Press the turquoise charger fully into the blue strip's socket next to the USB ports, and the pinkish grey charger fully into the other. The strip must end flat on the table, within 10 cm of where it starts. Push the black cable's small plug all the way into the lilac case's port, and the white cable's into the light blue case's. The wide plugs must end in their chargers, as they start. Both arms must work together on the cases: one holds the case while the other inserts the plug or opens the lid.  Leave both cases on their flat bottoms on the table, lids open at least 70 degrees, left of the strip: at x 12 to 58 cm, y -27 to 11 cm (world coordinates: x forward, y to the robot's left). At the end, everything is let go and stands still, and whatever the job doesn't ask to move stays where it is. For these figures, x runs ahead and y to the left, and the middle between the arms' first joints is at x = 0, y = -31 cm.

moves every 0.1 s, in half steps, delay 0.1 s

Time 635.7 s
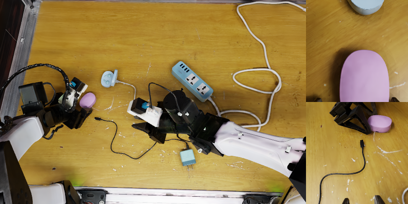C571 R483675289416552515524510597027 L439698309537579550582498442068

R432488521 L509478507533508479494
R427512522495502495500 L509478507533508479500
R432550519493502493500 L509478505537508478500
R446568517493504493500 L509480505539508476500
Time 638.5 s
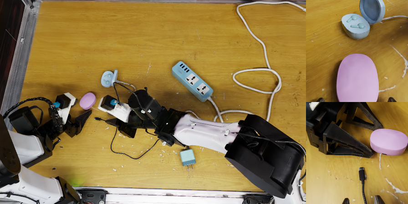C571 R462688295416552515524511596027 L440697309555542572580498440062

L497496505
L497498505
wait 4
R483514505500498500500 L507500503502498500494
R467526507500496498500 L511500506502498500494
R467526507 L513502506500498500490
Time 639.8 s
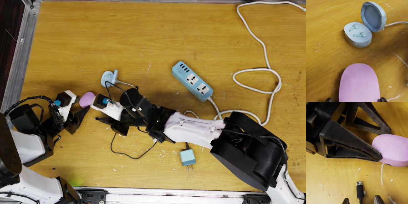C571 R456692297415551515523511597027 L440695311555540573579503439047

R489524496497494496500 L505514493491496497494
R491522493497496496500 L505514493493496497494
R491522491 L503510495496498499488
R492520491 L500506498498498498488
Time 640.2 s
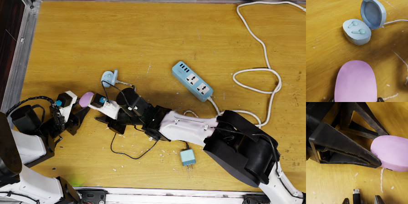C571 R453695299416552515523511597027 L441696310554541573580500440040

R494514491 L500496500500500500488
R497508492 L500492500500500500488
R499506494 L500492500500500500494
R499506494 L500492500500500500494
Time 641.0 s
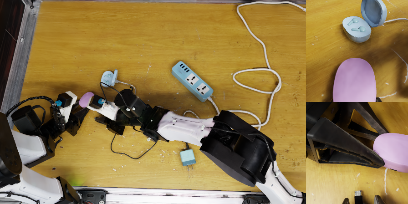C571 R452697298416552514523511597027 L441697310554542573581498441037

R499504496 L500492502
L500494502
L499494504
L500496502
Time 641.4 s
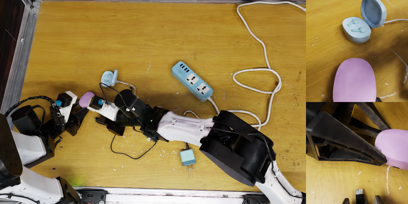C571 R453697297416553513522512597027 L441696310554542573581498441037

L500496502
L502496502
hold
hold
R504502497
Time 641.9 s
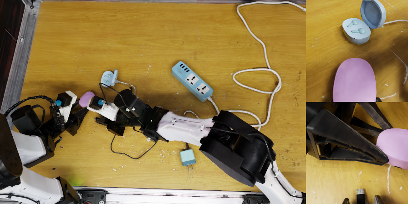C571 R452697297416553513522511597027 L441696310555542573580498441037

R508508497
R507508495
R509514494502498500500
R511520494
R511520494
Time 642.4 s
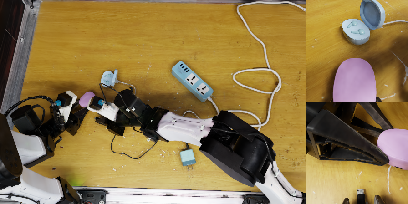C571 R452697297416553513521511597027 L441696310555541573580499440037

R513524494
R513526494
R513526494
R513532494
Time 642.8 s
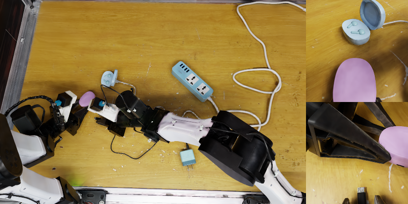C571 R453698297415552513520510597027 L441696310555541573580499440037

R517536493
R517538493
R521544491495502495500
R521548491495502495500
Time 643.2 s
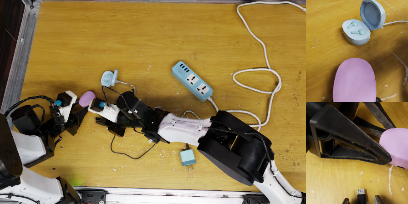C571 R452698297414550513520509598027 L441696310555541573580499440037

R523550490495502493500
R500500500500500500500
R500500500500500500500
hold
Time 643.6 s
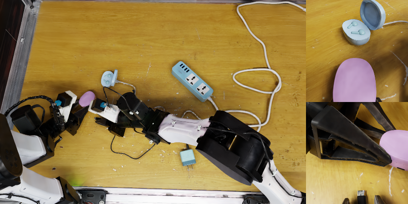C571 R452698297413548513520508598026 L441696310555541573580499440037

hold
R504502499495502495494
R506504499492504487494
R506504499492504489500
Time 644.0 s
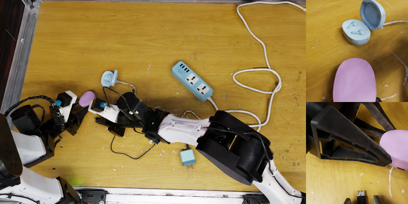C571 R452698297413548513520509598023 L441696310555541573580499440037

R508504499492504491500
R508504499495504493500
R508504499495504495500
R510504498495504495500
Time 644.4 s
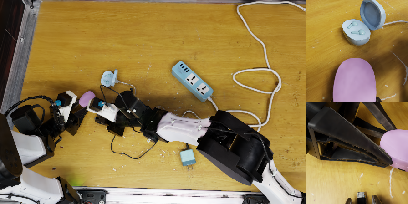C571 R452698297415550512520510598021 L441696310555541573580499440037

R510504498495504495500
R510504498495504495500
R510504498495504495500
R510504496497502494500
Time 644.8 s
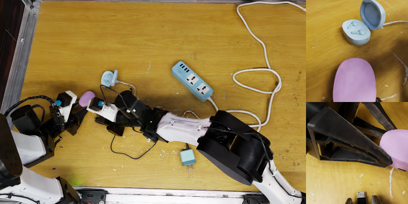C571 R452698297415551512520510597021 L441696310555541573580499440037

R508504497
R506504497
R504504499
R504504499
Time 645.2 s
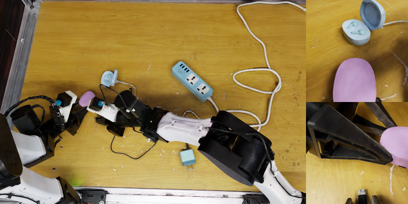C571 R452698297416552512521511597021 L441696310555541573580499440037

R504504499
R504504499
hold
hold
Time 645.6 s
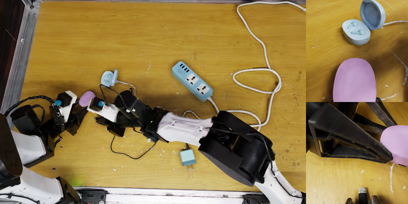C571 R452698297416553512521511597021 L441696310555541573580499440037

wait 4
R500502500500500500494
R500502500500500500494
R500502500500500500490
R500502498498500500491
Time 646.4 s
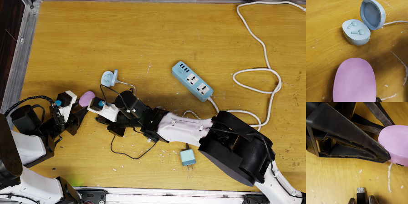C571 R453698297416553513522510597014 L441696310555541573580499440037

R500502498498500500493
R500502498498500500495
R500502498498498500495
R500502498500498500495
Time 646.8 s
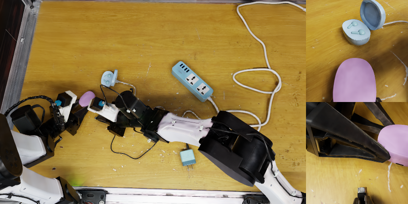C571 R453698297416553513522510597007 L441696310555541573580499440037

R503488504500508502504
R505476507500516502500
R511476518501530506500
R513476528503544508500
R512476539508554511500
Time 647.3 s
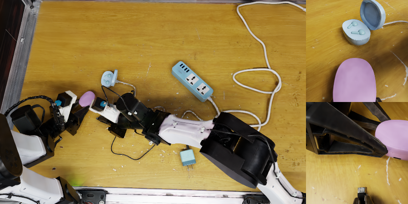C571 R454698297417553518528512595007 L441696310555541573580499440037

R513474546508558513500
R512474547508548511500
R510476549508544509500
R504478548508540509500
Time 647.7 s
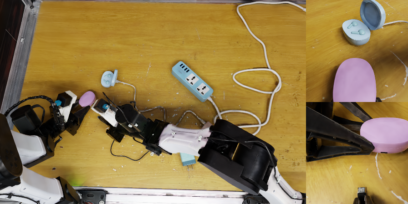C571 R455698298421551534545511588007 L441696310555541573580499440037

R503478542508532509500
R494478539508522509500
R485480531508514509500
R476480528508510509500
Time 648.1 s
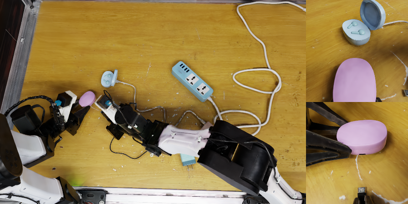C571 R457698302426551544556511582007 L441696310555541573580499440037

R474480526508508509500
R477480522508506509500
R481480519508506509500
R482480517508506509500
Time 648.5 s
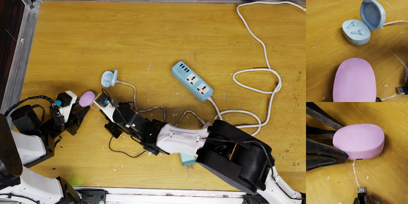C571 R456698303427551545557510581007 L441696310555541573580499440037

R482480517508506509500
R482480517508504509500
R484482515506504509500
R487482510505502507500
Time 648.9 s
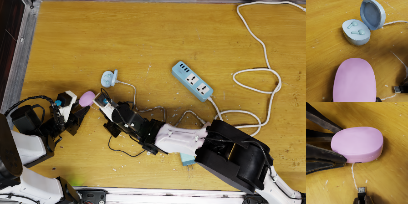C571 R455698304427550546558510581008 L441696310555541573580499440037

R491482508503502508500
R493482505503500508500
R492484503503500506500
R494488503
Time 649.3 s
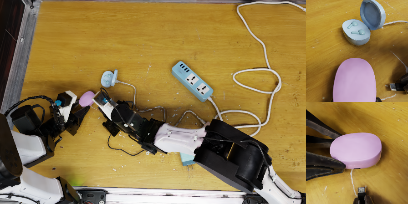C571 R454697305427548548559510580008 L441696310555541573580499440037

R496494501
hold
hold
hold
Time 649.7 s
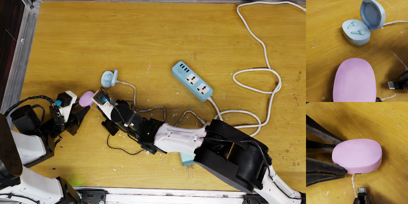C571 R454696305426547548559510580008 L441696310555541573580499440037

hold
R496502501
R492504501500502500500
R488504500
R490510500500504498500
R496510499
R500510500
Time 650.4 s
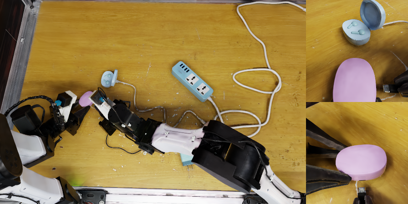C571 R451695306426545549559510580008 L441696310555541573580499440037

R504510501
R504510501
R504512501
R504512501
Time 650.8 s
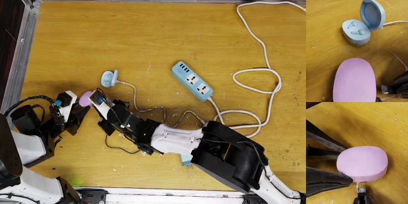C571 R451695306426545550560510580008 L441696310555541573580499440037

R504512499
R504510499
R504506499
hold
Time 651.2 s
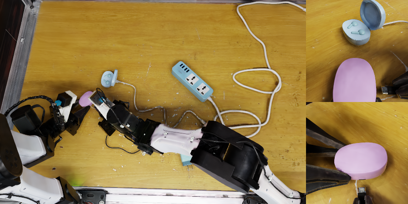C571 R451696306427546550560510579008 L441696310555541573580499440037

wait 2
R498500502
R497500505498498500500
R495500507
R495500507
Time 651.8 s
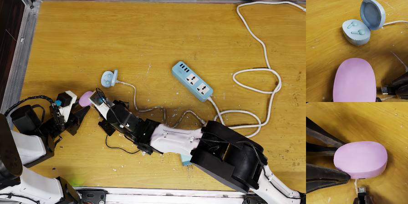C571 R451697306427547550560510579008 L441696310555541573580499440037

R492500503
R492500501
R492498503 L502500498
R493494505 L504502497
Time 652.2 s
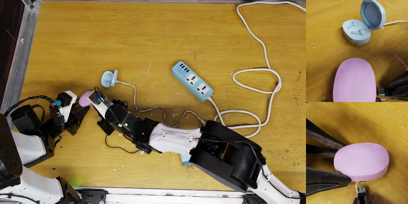C571 R450697306427547550560510579008 L441696310555541573580499440037

R491492506 L507502495498502498500
R491490506501498504500 L509502492
R491486508 L511504490497504496500
R489482510503498506500 L514504488497506494500
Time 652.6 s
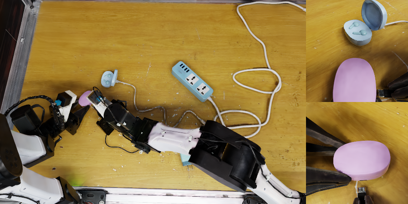C571 R450698306428548549560509579008 L440696310554541573580500441037

R487478510503498508500 L518504485497506492500
R500500500500500500500 L500500500500500500500
hold
hold
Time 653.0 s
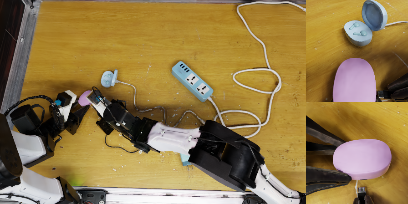C571 R450698306428549549560509579008 L440695310554541574580501441037

hold
R506498501 L501502496
R512498496 L503504493495502497500
R515494494500500502500 L503504495
R517488493503500506500 L503502495
R519486493 L504500497
R515486492 L504498497
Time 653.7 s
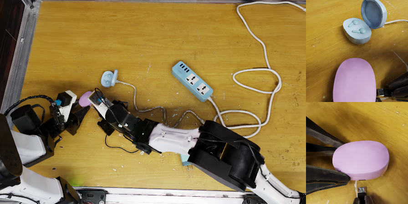C571 R451698306427547550560510579008 L441696310555542573580498441037

R513486494 L504496499
R512488496 L502496500
R512488496 L502496502
R509486494
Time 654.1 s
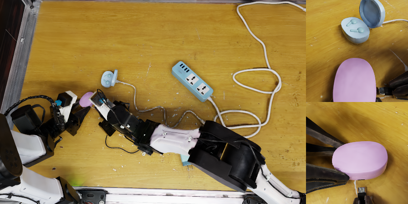C571 R451698306427546550560510579008 L441696310555542572580498440037

R509486494
R508488497
R504488499
R500488500
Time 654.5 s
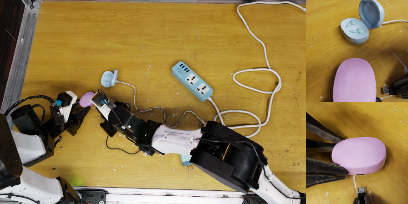C571 R453698305427547550560510579008 L441696310556542572580498440037

R498488500
R496488503
R496488503
R496490503
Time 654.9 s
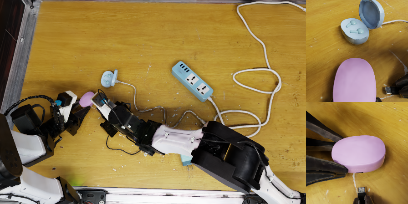C571 R453698305428548549560510579008 L441696310556542572580498440037

R496490501
R496492501
R496492501
R496494503
R496494503
R496494503
R496494501
R496494501
R496494501
R498496502
R498496502
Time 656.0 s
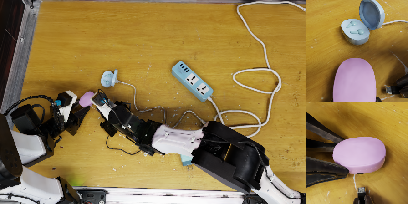C571 R453697305427547550560510579008 L441696310555541572580498440037

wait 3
R495498505500486500500
R493496509500472500500
R493496509502472500500
R497500507502480500500
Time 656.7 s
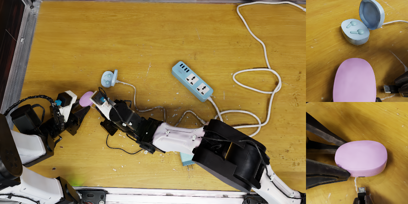C571 R452696306424546546556510582008 L441696310555541572580498440037

R495506495500486498500
R494508489500490498500
R494508489500492498500
R494508491500494498500
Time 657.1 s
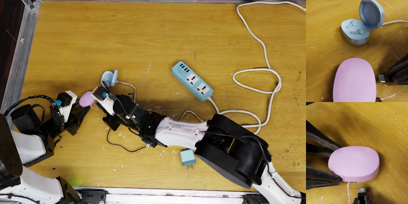C571 R453696308422546543553510584008 L441696310555541572580498440037

R495508493
R497508494
R499510496
R501512496
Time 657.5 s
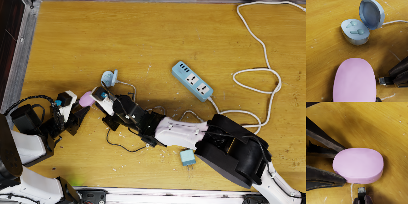C571 R452695308421545542551510586008 L441696310555541572580498440037

R502512498
R502512498
R502512498
R502510498
R502510498
R502510500
R502510500
R502510500
R502508500
R502508500
R502508500
R502508500
R502508500
R502506500
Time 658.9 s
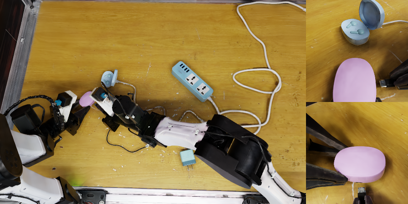C571 R452696307421546541551510586008 L441696310555541572580498440037

hold
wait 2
R497504496
R493506493
R493506493
